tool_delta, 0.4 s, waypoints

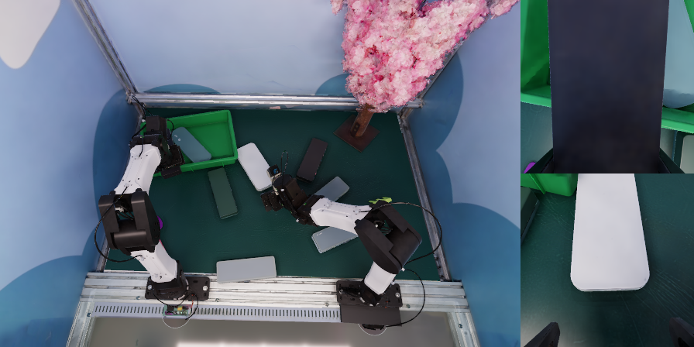R 52 931 420, -34 71 62, 88 0 48, 92. L -324 868 495, -14 94 31, 93 1 38, 68. Camera 989, 0 89 46, 100 0 0

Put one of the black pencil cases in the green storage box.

R500500500 L584484532500501497459
